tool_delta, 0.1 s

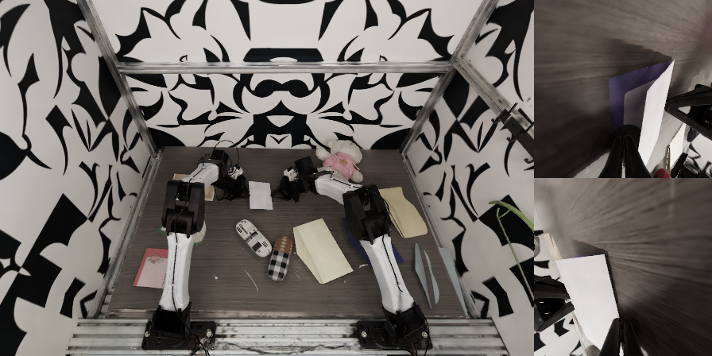R 37 893 621, -76 64 13, 63 77 -13, 0. L -65 889 614, 67 74 6, 73 -68 6, 0. Camera 904, 1 78 62, 100 -1 0

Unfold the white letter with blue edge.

R496500505498499500500 L499502501500499500500
